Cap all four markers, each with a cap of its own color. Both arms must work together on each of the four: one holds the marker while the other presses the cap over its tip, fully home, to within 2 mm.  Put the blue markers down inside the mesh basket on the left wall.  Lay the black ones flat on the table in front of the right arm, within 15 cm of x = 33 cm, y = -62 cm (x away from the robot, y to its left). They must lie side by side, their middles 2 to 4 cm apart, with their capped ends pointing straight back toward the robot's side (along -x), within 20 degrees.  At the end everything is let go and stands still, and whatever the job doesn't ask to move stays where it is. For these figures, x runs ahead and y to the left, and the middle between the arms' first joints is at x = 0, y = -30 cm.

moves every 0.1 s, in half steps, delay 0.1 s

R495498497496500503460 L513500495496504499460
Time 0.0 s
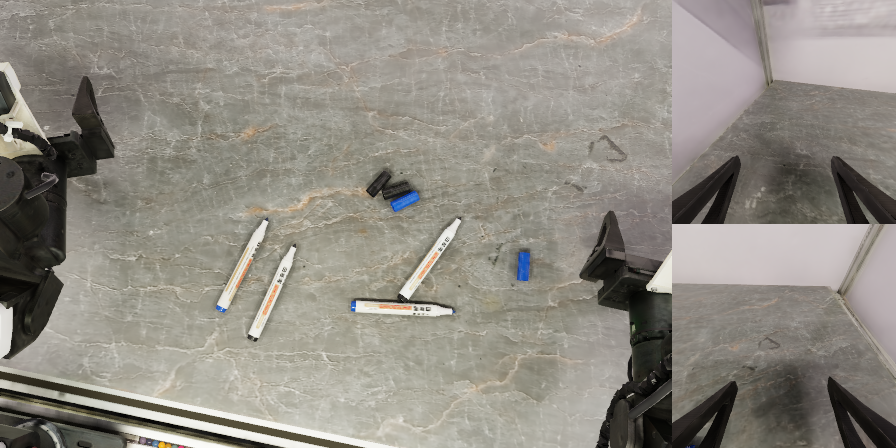C582 R591666273520544588598496480092 L421659308483529594599506516092

R491498494495498505460 L527498490491508498460
R482492490487498509460 L555496481483518497460
R475480487486496513475 L576486474478524494475
R478478490488498511484 L567484480480522494484
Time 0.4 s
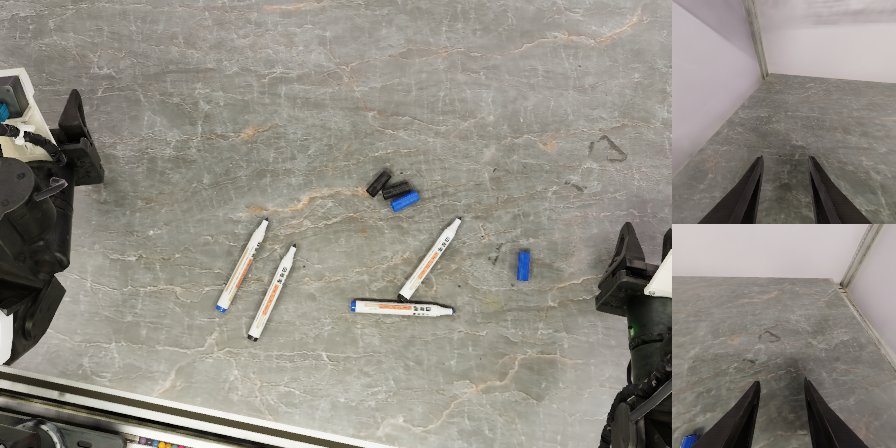C582 R590667271519549585598497480039 L425661305487535593599507511038

R471478490484496513500 L572486481476522495500
R464488485477496517500 L577494476473524495500
R466488484479496517500 L573494477474522495500
R464484483477496517500 L576490472472524493500
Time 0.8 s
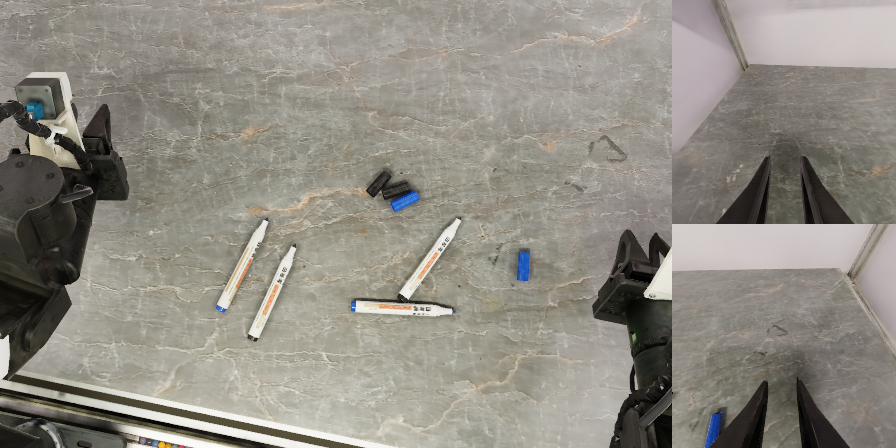C582 R586664269514557581598501482029 L438659301500547588600506496028

R463488477473496518500 L578490470470524494500
R463488479475496515500 L570488473473520495500
R463486477475496515500 L576486470473522495500
R459488472473498516500 L577488466469522496500
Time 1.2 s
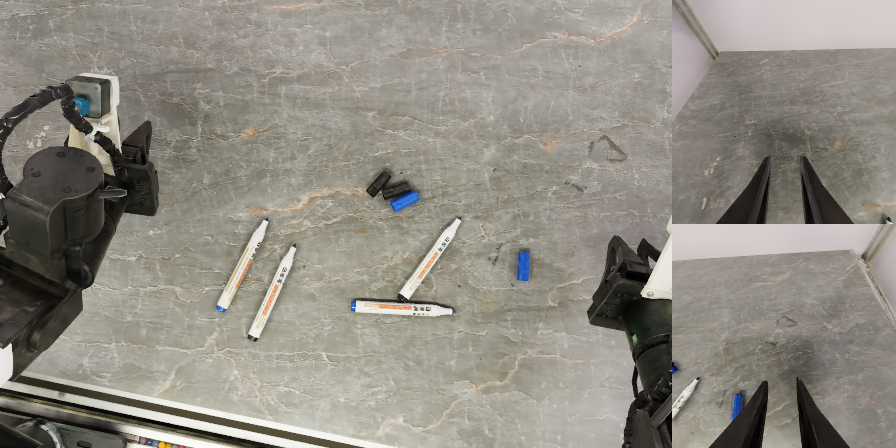C582 R581663267509567574598505483029 L449659297510559580599504484028

R464488475474498513500 L571488469471520498500
R462482473474498513500 L575490466469520498500
R463482471472500512500 L576500464465520501500
R466482472476500511500 L570506463466518503500
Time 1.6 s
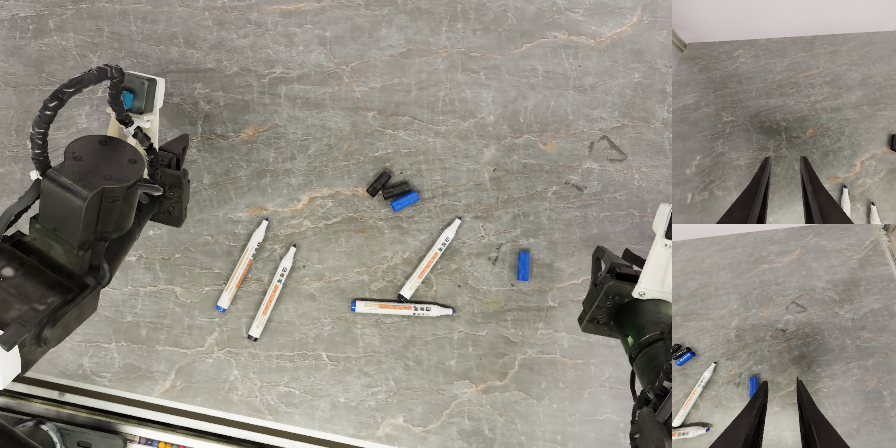C582 R576661264504576564598509484029 L461657293519568570596502473028

R465482470473500510500 L574502460466518503500
R465484466471502508500 L573500458464518503500
R467482470473502508500 L568498462468516504500
R467486470471502506500 L572496461466516505500
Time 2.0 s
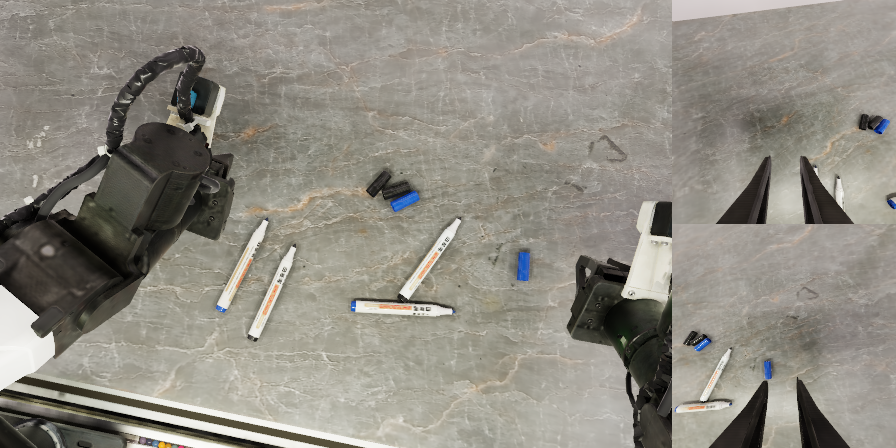C582 R571658262500582557598511484029 L471657289523577559593499464028

R470492463466504505500 L571500457463516508500
R470494465468502504500 L567498458465516507500
R470492463466504503500 L568498453465516509500
R470490461466504503500 L567500449462516512500
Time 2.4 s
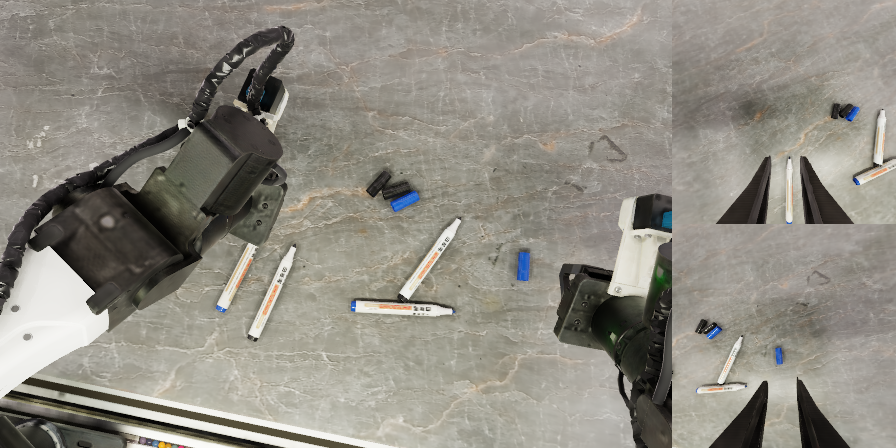C582 R565656258497589545598512483029 L485656285526586543589496455028

R472490463467504501500 L564500452464514512500
R476492464469504500500 L558500453466512513500
R483494465473504499500 L541502453468510515500
R486496470475504499500 L536502458472508514500
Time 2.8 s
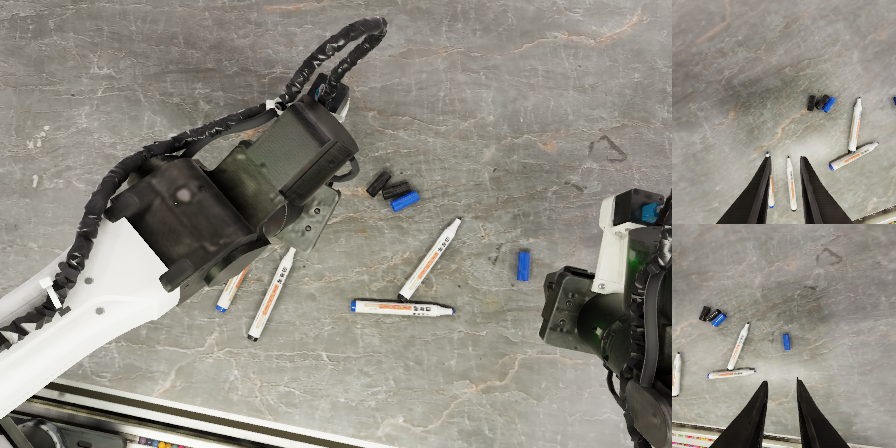C582 R561655256496594535598511482029 L495655281524592531586494450028

R488494472479502498500 L529502461476508511500
R491494477483502497500 L519502465478506511500
R494494481487502498500 L512500469481504508500
R496494482487502498500 L511498473485502507500
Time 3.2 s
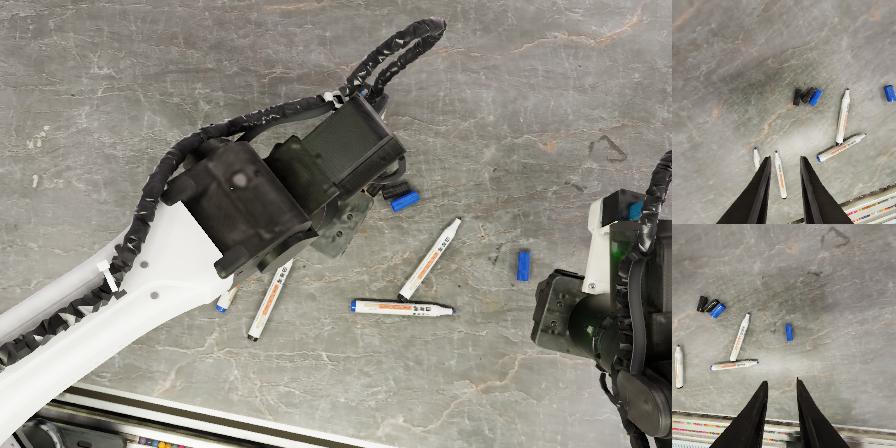C582 R559654254496596527598510481029 L501655278522595522584493446028

R495494485489502498500 L509500474485502507500
R493494487489502498500 L514498477485502507500
R493494485489500498500 L516500476487504507500
R495494487489500498500 L514500477487504507500
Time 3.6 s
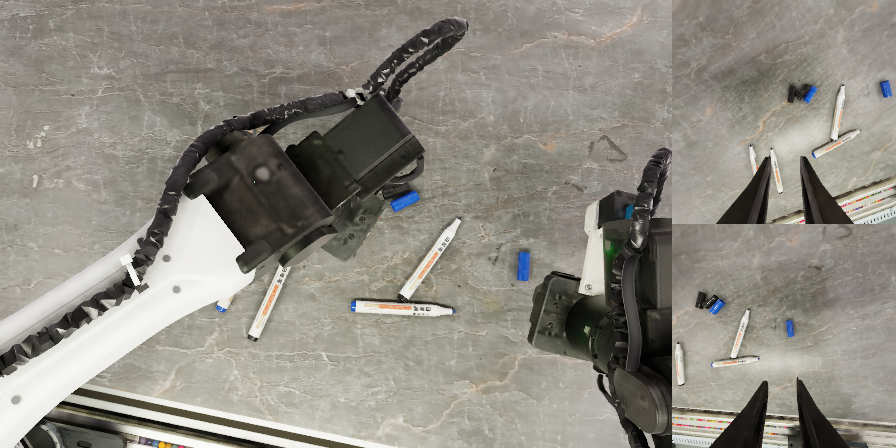C582 R558654253496597525598509480029 L503655277520596518584493445028

R498494488491500498500 L507500476487502507500
R498494488493500497500 L504498481489502504500
R498496490493500497500 L499498484491500504500
R500496490493502497500 L497500484493500504500
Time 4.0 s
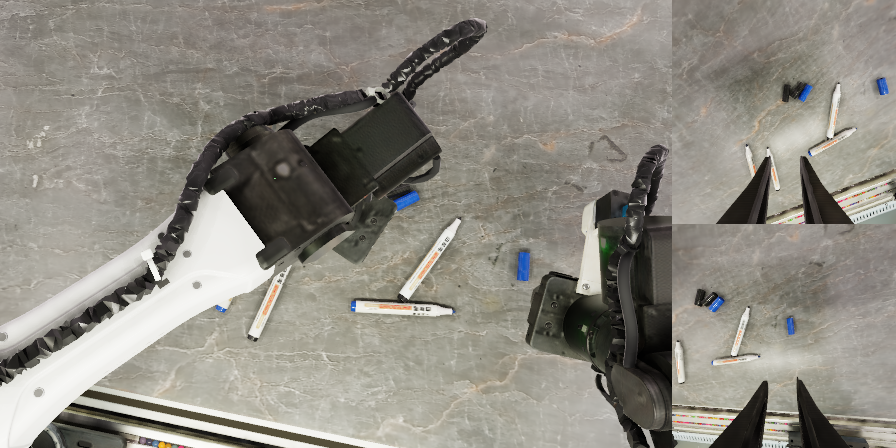C582 R557654252496597523598509480029 L505655276519597516583493444028

R500496492495502497500 L497500486493500504500
R500496492 L500500488495500503500
R501498494 L500498488
R501498496 L500500492
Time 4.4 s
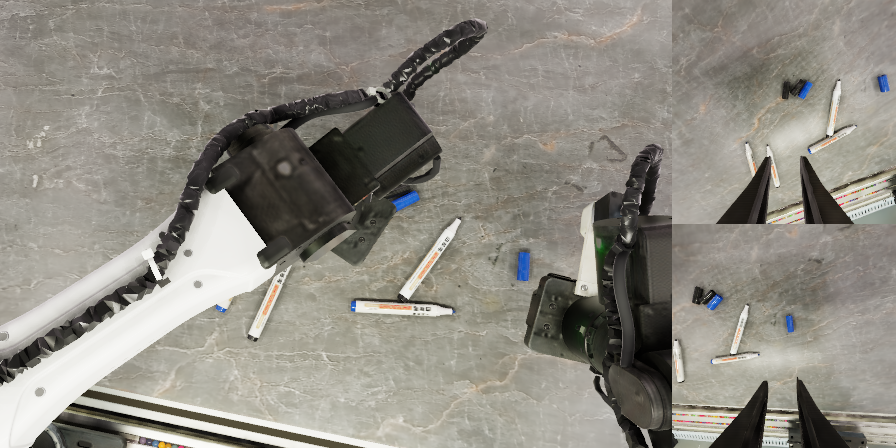C582 R557653251497598521598507479029 L505655275518597514583493445028

L499500494
hold
hold
hold
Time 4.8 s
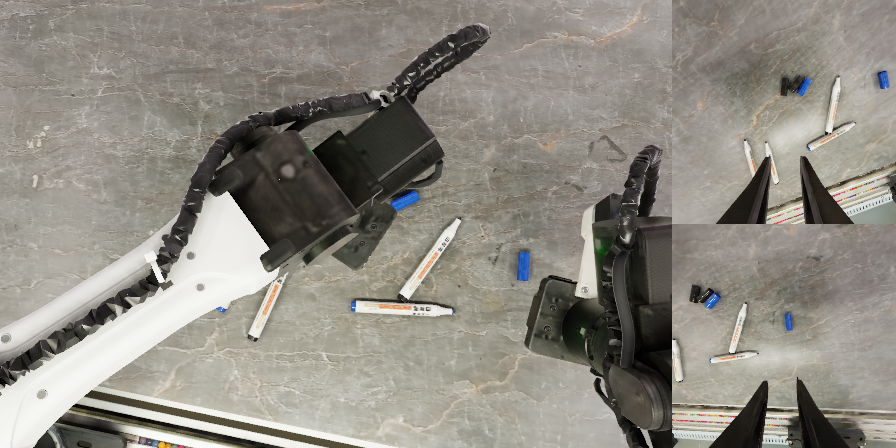C582 R558653251498598520597507479029 L505655274517598513583493445028

hold
R481502506500500502500 L495494517502502498509
R461506510498502502500 L489486535504502497509
R436512515497504505500 L477478558507506496505
R424518520497508505500 L467472576511508496500
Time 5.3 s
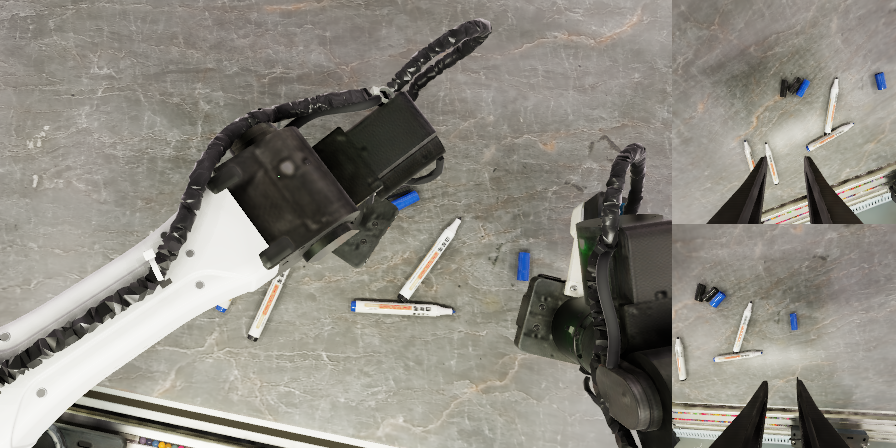C582 R552653252497598519598507480029 L505653276519597513582492444037

R419520521497512507500 L460470586513510495500
R445512519499512504500 L472478561510510498500
R445510521499514506500 L475478556510512498500
R439512523499514504500 L473478559510512498500
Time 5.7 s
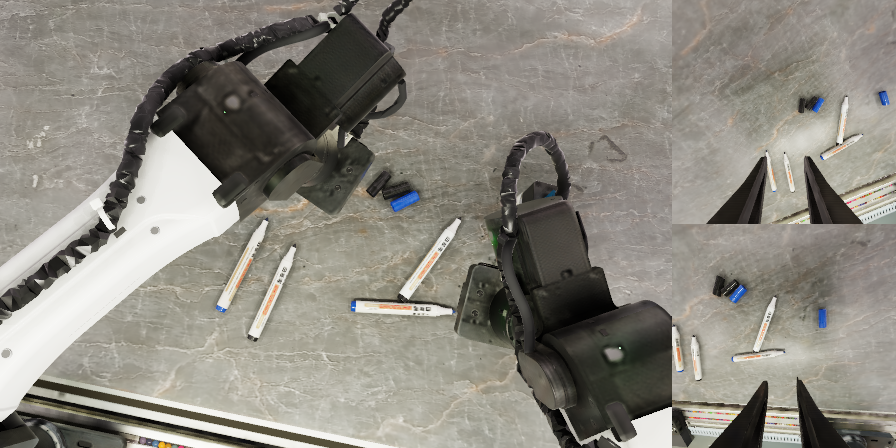C582 R542656254495598517597509478029 L500649287521596518582493443037

R421516522499512504500 L468474572512514498500
R436516517499510504500 L471478565510510498500
R439516519499512504500 L469476566512510500500
R437514521499514504500 L472476563512512500500
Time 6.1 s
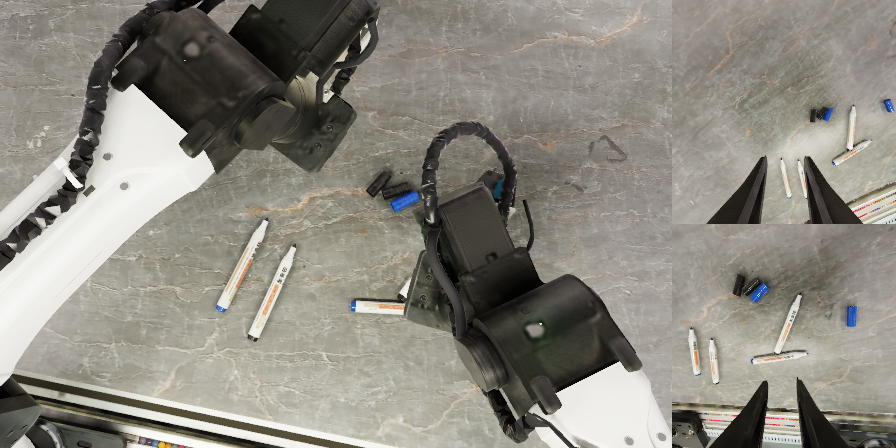C582 R530658256494599516596510474029 L495645298524594523580495440037

R421516524497512505500 L469472570514512499500
R436516515496508503500 L473478559512510500500
R438518515496510503500 L475484546509508502500
R436518515495512503500 L483488534507508503500
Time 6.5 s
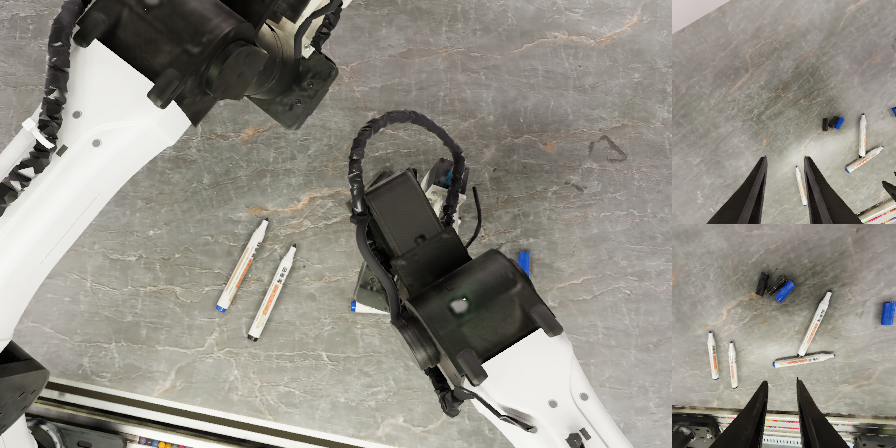C582 R519660259493599515595511472029 L492642306525593527578497437037

R422520518495512503500 L484488534506508501500
R441520510494510501500 L485490528506506501500
R442522506492510502500 L484494520504504501500
R440520508492510502500 L488496513
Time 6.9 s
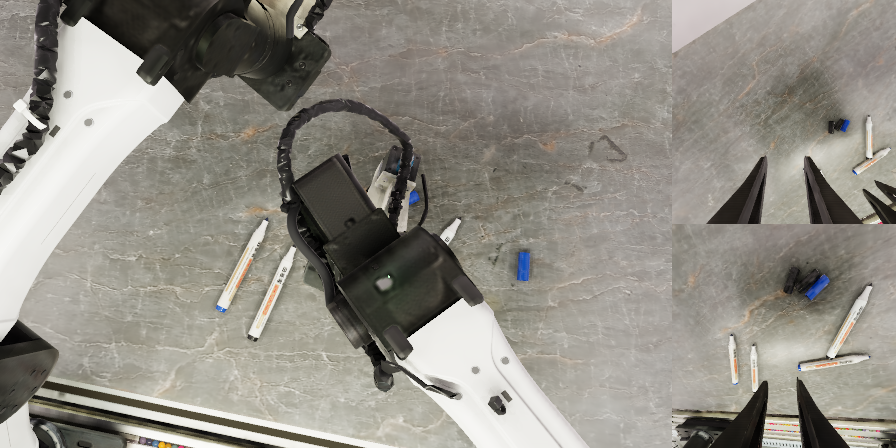C582 R507662263491599515594513469029 L491640310525592528576499435037

R425520513492510502500 L494498509
R442522504492508500500 L494498509
R443524501490508500500 L496498511
R441524502489510498500 L496496509
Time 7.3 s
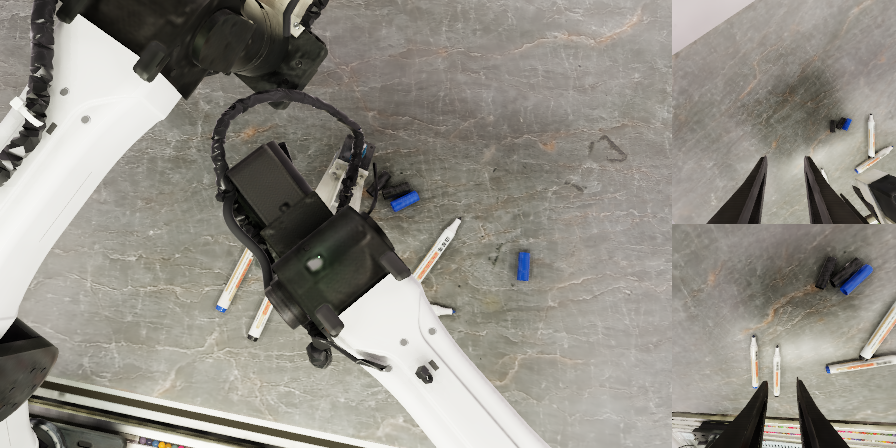C582 R495663266490598514593514466029 L491640310525593528575500434037

R430524508490510500500 L496498509
R443526501489508498500 L499498506
R458528494487508497500 L501498506
R470526494487508497500 L505498503
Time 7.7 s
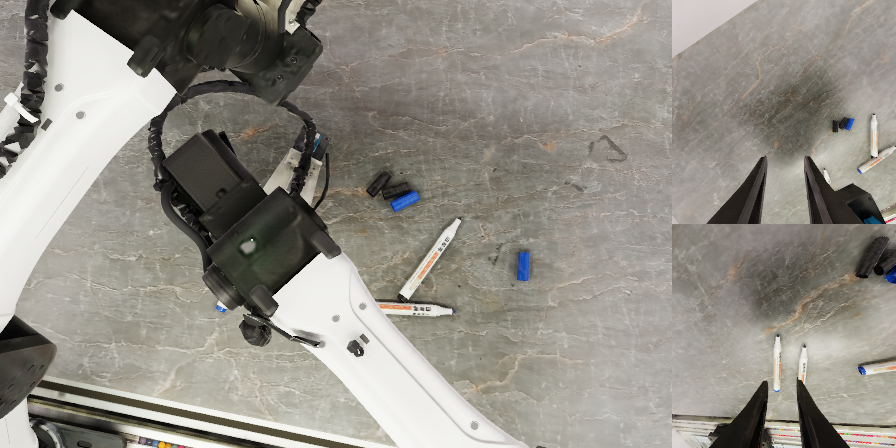C582 R483665268490599514591515462029 L490640311525593528575500434037

R473526495487506497500 L505498503
R476528493489504496500 L504498501
R482528490489504494500
R485526489489502494500
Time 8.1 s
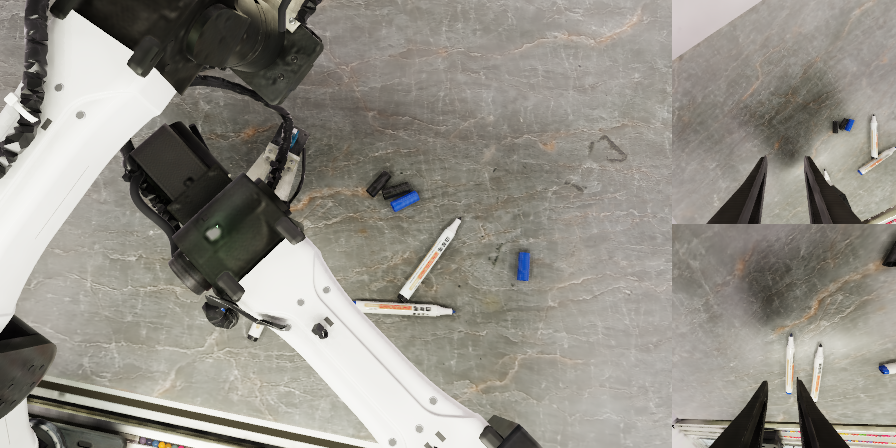C582 R477668270490599512590514459029 L490640311525592529575500434037

R490522490491502496500
R498524488491502496500
R500528488489502494500
R498530490489502494500
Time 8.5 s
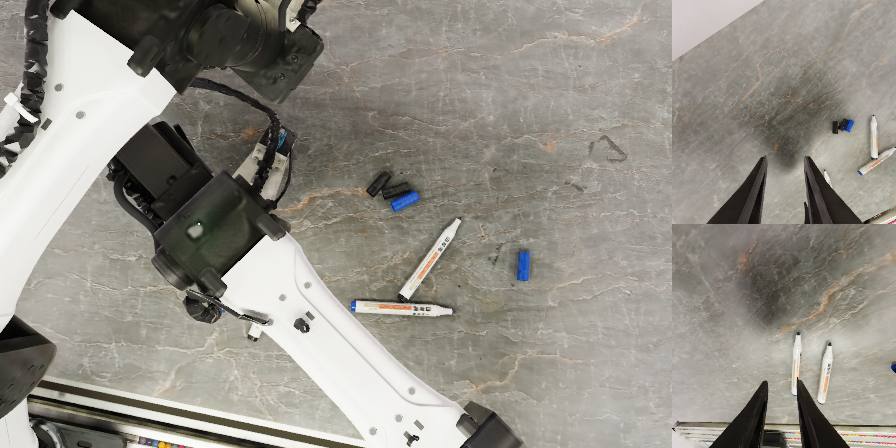C582 R475669270491599511590513458029 L490640312525592529575500434037

R498532490491500494500
R503528485491500494500
R503520485491500496500
R504516489493500497500
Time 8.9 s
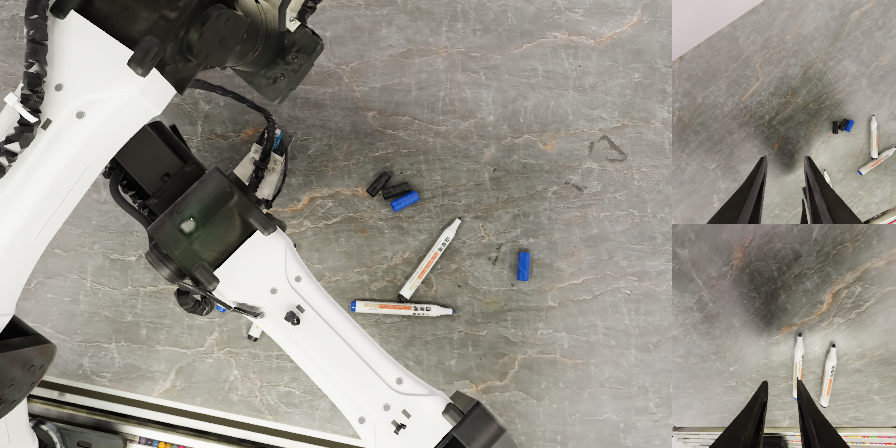C582 R474671270492599509590511458029 L490640312525592529575500434037

R504516491493500497500
R504518491493500497500
R504518491493500497500
R505516493493500497500
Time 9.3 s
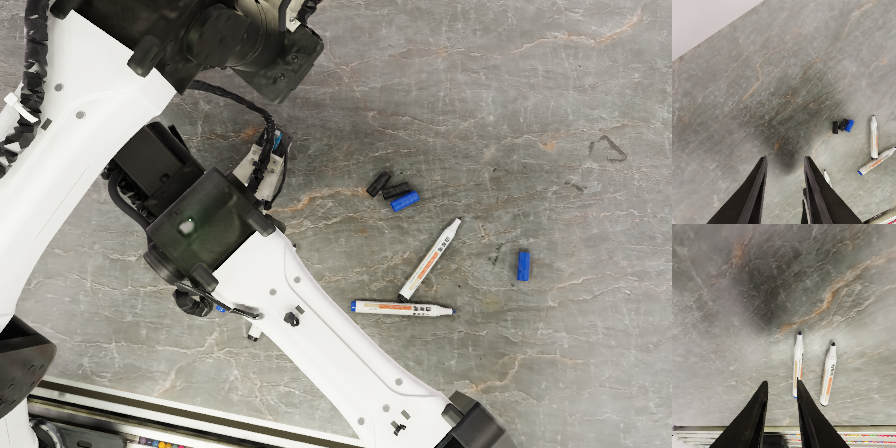C582 R474671270492599509590511457029 L490640312525592529575500434037

R505514493
R503510495
hold
hold
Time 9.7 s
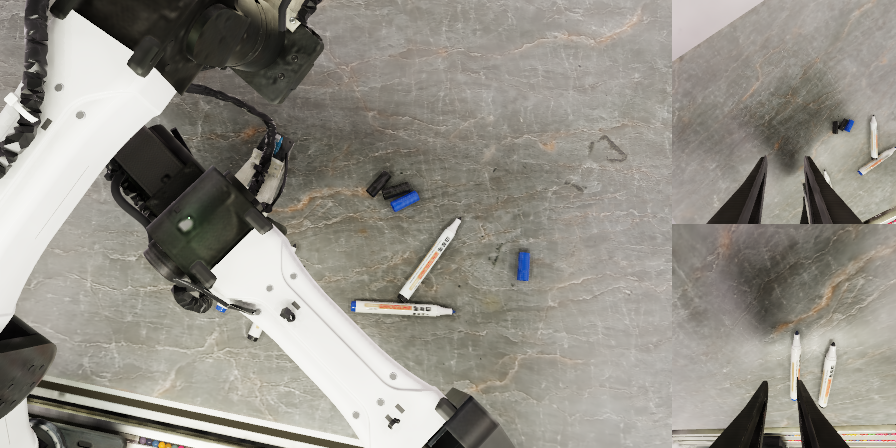C582 R475673269493600506590509457029 L490640312525592529575500434037

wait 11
R511526492497498495500
R519552484492498489500
R519550484492498491500
R511530492497498495500
R499504504502498502500
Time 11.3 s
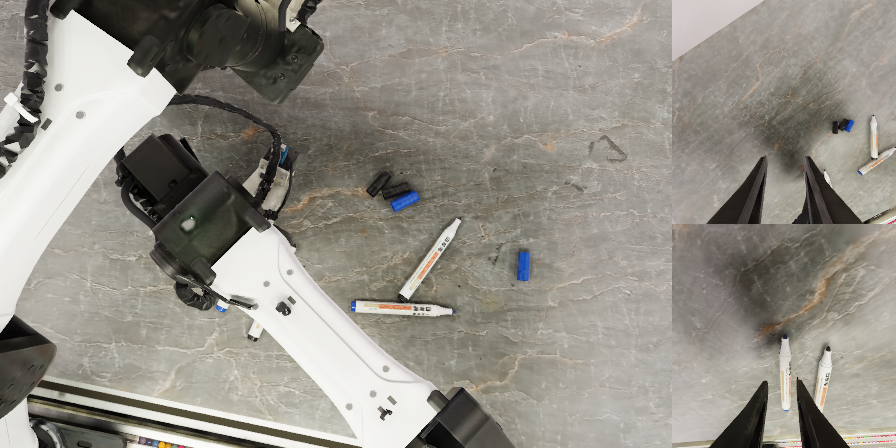C582 R477679266498600502590503457029 L490640312525592529575500434037

R494490509505498505500
R497510505500498500500
R502530500497498496500
R504538497495498495500
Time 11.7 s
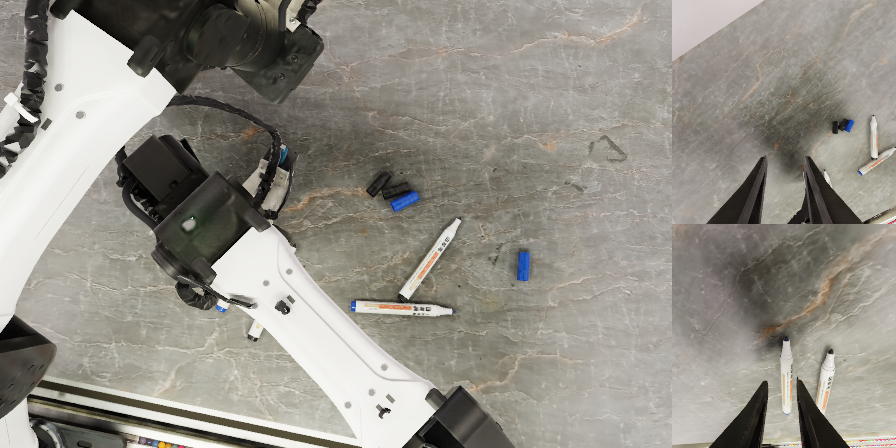C582 R476679267497600503590504457029 L490640312525592529575500434037

R507542494494498493500
R507540494494498493500
R507534494495498495500
R507532496495498495500
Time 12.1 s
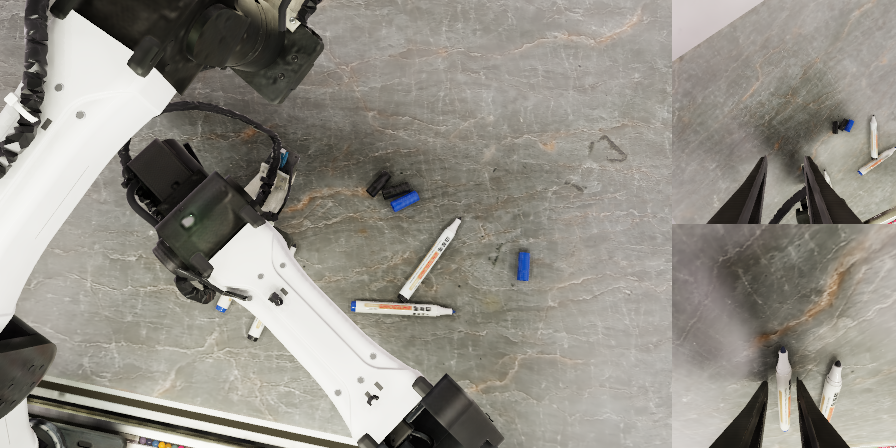C582 R477685266500600500590500457029 L490640312525592529575500434037

R507532496495498495500
R509538494494498493492
R509546492493498493492
R512550489492498491488
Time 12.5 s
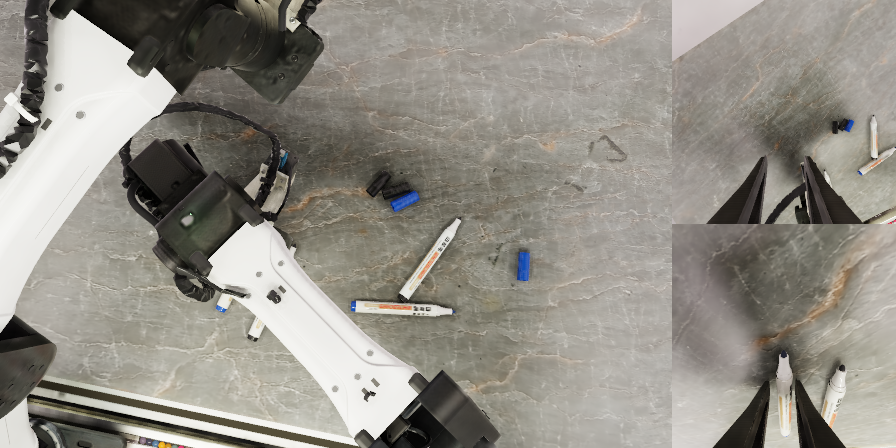C582 R476685266500600499590500457024 L490640312525592529575500434037

R516554487492498489492
R516556487492498489482
R518558486492498489486
R516546489492498491489
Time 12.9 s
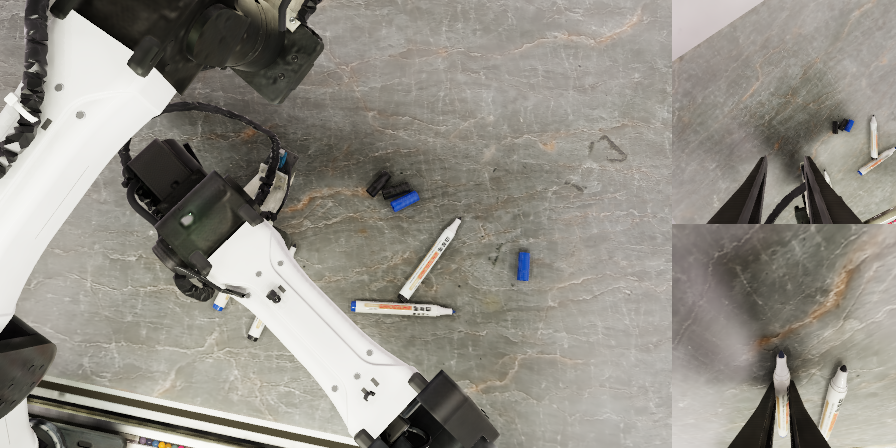C582 R476685266500600499590500457013 L490640312525592529575500434037

R514536491494498493489
R509508494500498498489
R504480499504498501490
R500452502507498507490
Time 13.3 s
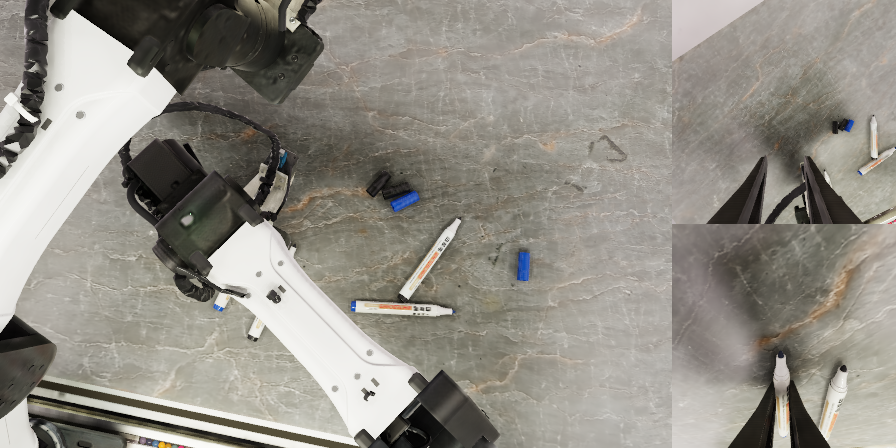C582 R476685266499600499590500457013 L490640312525592529575500434037

R499424506513500512490
R499426506513500512490
R511412502517502521490
R522412498520506527490
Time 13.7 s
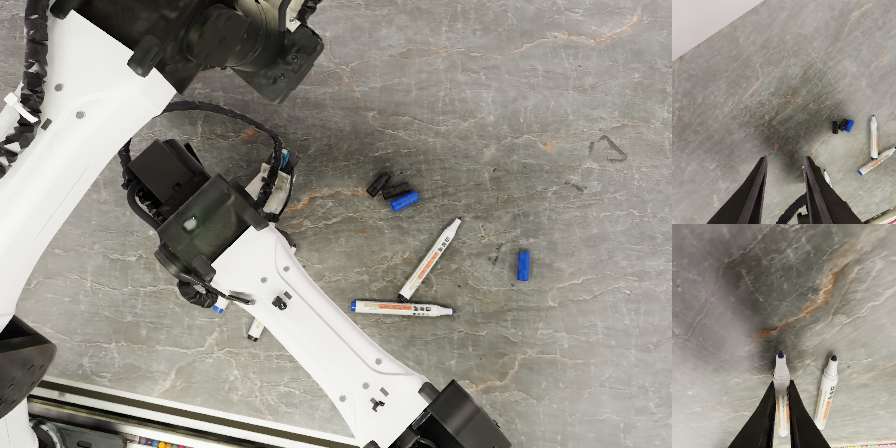C582 R477681266497600502590503457013 L490640312525592529575500434037

R543422483521512534490 L511508492500504500500
R544422487527516543490 L521516483500506500500
R527438503525514540490 L520518486500506500500
R518444510526514539490 L537530470500512500500
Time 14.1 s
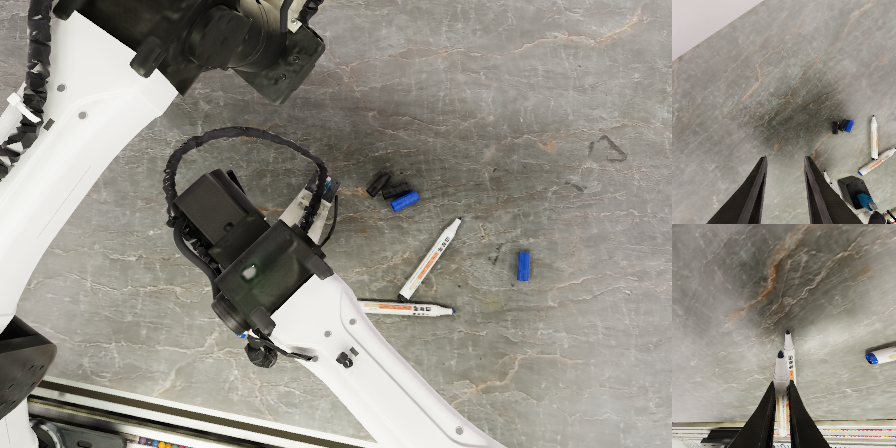C582 R487673258489599506588513454013 L491641311525592529575500433037

R516454509526512539490 L551532461504514497500
R531464492521510534490 L556534456504516497500
R535452491522512536490 L562526455507518494500
R531442500526512539490 L565510460510518490500
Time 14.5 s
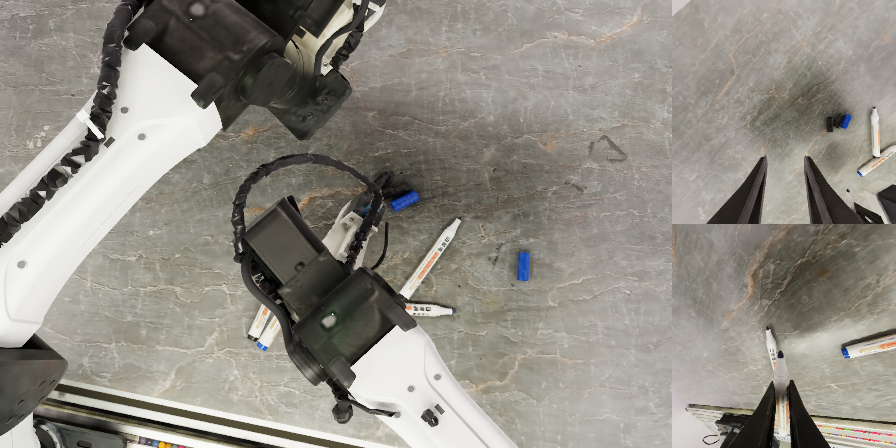C582 R494671255477596514582527450013 L497651305525594523570499428037

R532446496526510539490 L563508460512516489500
R535450493526510538490 L565512458510518490500
R535450491528510537490 L568512455510518490500
R537452490528510535490 L566512456510518490500
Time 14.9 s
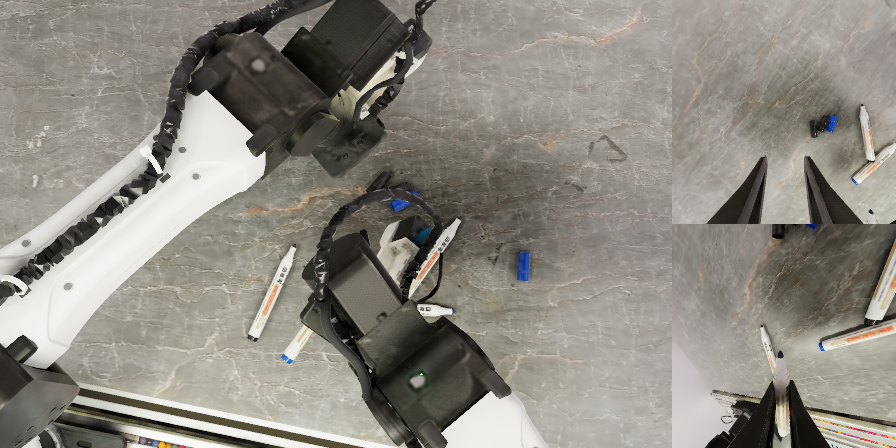C582 R502666251465591523574542447013 L507658298528594521563499422037

R537450490528508535490 L566518456509518492500
R539450492530508535490 L566526454507518493500
R537454490529506533490 L563530459507516494500
R522460496524504528490 L543530471505512497500
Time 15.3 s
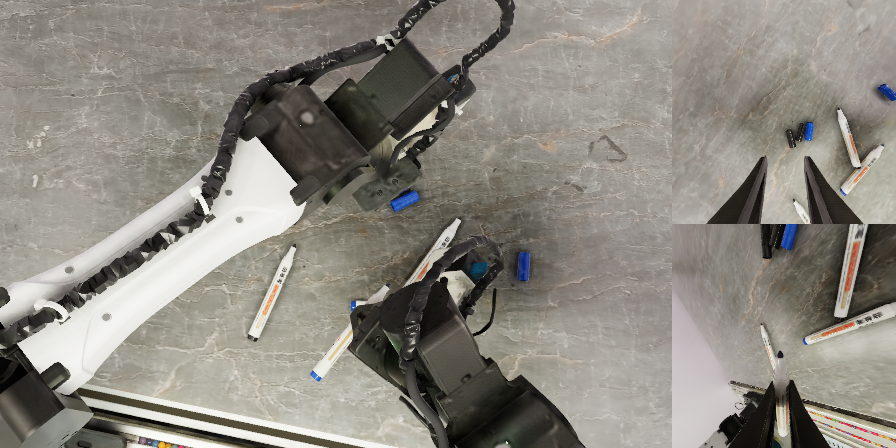C582 R511662247456583533565556448013 L517661290533592521555500416037

R516462499524502526490 L534540475502510500500
R516464499523502524490 L525546481500508502500
R524468495521502522490 L522550479499508504500
R520466496520502520490 L519550476499508504500
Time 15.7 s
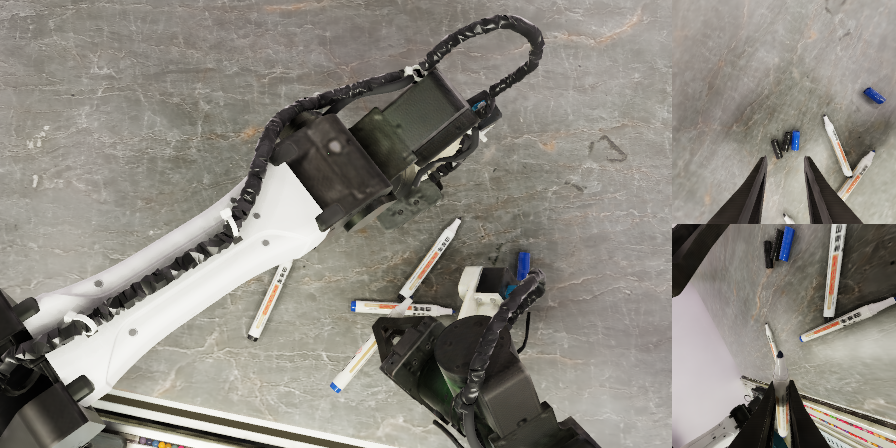C582 R517659243449576541557565450013 L523664287536591521550500414037

R512468500520500518490 L518544478499508504500
R506476501519498514490 L513536483498506502500
R506478501517498513490 L508532488
R507478503517498513490 L506532489
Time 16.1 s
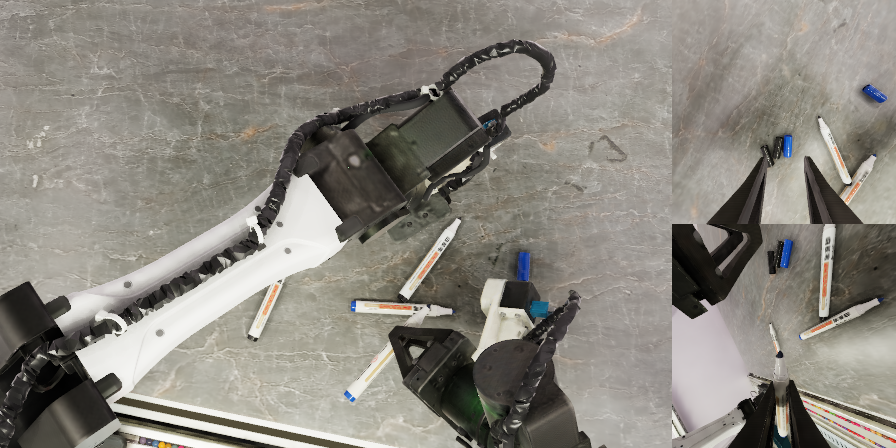C582 R520658242446572544553569451013 L525668285536591520549500413037

R509476502519498512490 L503532487499504504500
R508476500519498512490 L503536485497504507500
R504478501518498510490 L501534485497504507500
R499480504516496509490 L502528489
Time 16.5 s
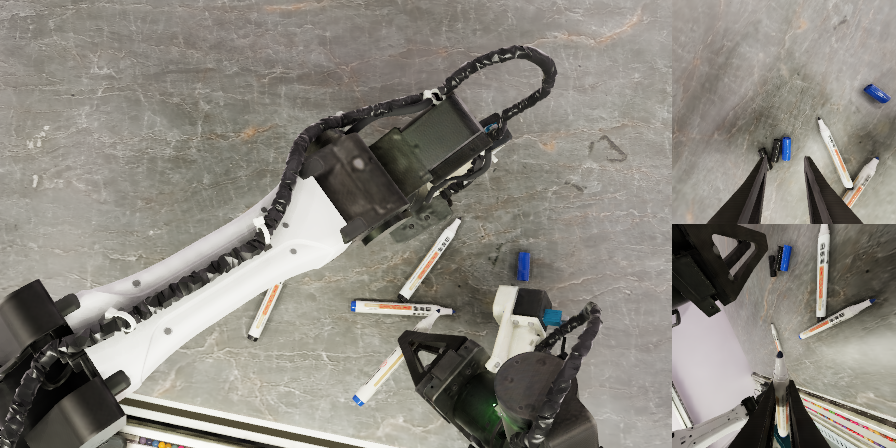C582 R522657241445569547550572452013 L526670284536592519548500412037

R497482507516496507490 L500518492
R496484509513496505490 L500514492
R496484509513496505490 L500514492
R496484509513496505490 L500514492
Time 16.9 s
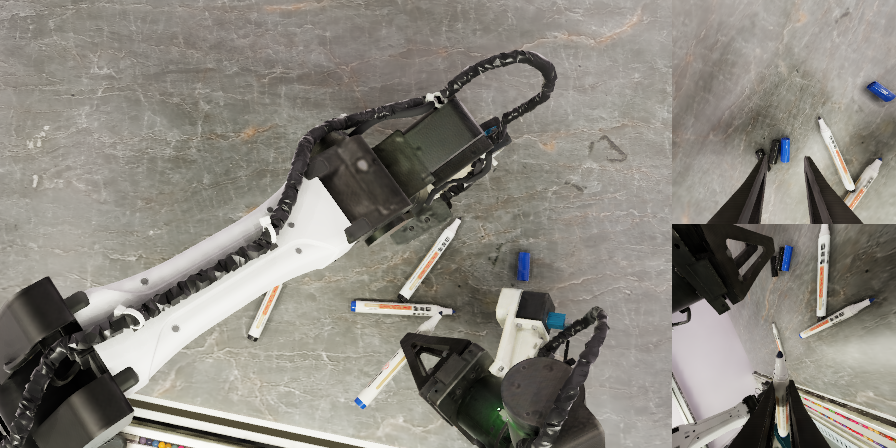C582 R522656241444568547549573453013 L526671284535592518548499412037

R496486509513498505490 L501514494
R497488507511498504490 L499512494
R497490505507500503490 L496512499
R499494504 L496508501
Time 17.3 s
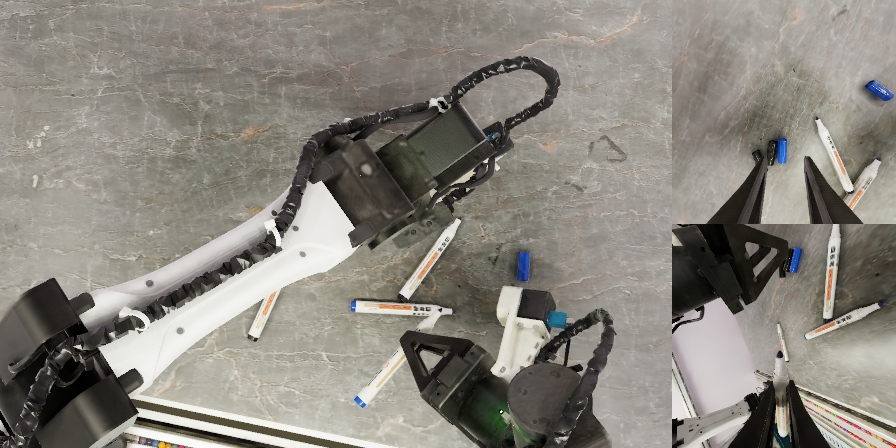C582 R522655242442565550548576457013 L527672283535592518547499412037

L496504501
hold
hold
L498496502
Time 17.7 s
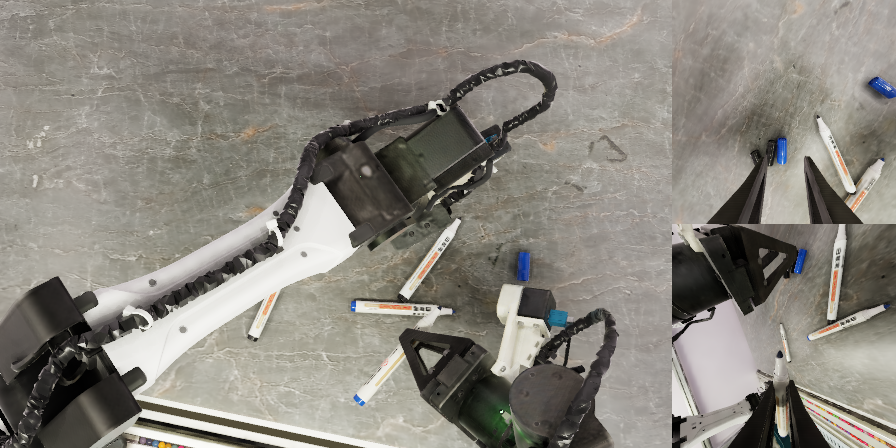C582 R521654242441563550548577458013 L526673282534592517547499412037

L500496502
L500496502
L500496502
L500496502
L500496502
L500496502
L500496502
L500496502
L500496502
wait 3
L511500506
L521504512
L534518517498502502500
L540532518495502507500
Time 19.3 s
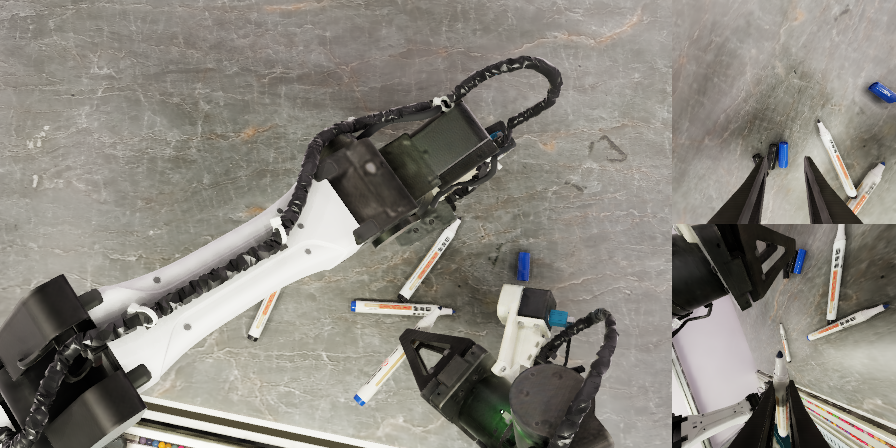C582 R522654242442564550548577458013 L528673284535592519547500412037

L526542509492502510500
L509542496492502510500
L495528485492502510500
L495512485495502505500
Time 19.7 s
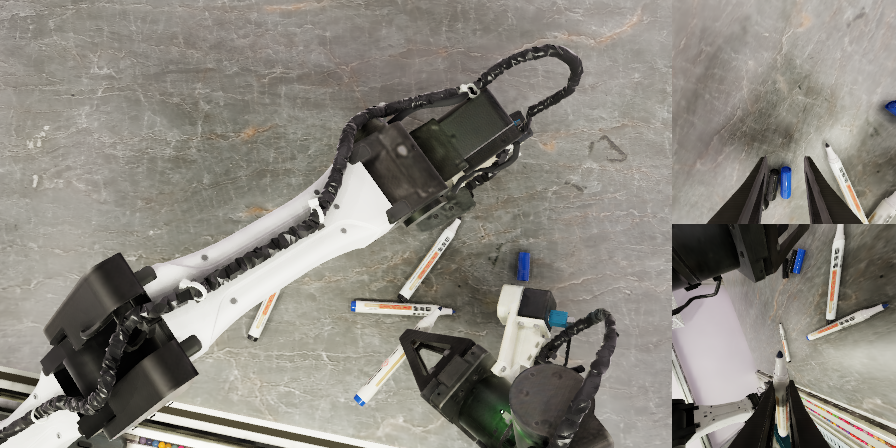C582 R522654242442564550548577458013 L533678287532593517547500412037

L500506488
L502504489
L500518488497502505500
L497534486493502507500
L497542486493502507500
